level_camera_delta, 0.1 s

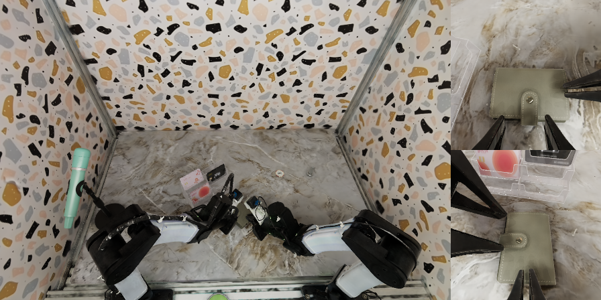R 105 844 391, -59 59 55, 68 0 73, 6. L 36 840 401, 46 72 51, 74 1 -67, 40. Camera 893, 1 76 65, 100 -2 0

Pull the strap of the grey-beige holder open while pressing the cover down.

R500500500500500500494 L500500500500500500499
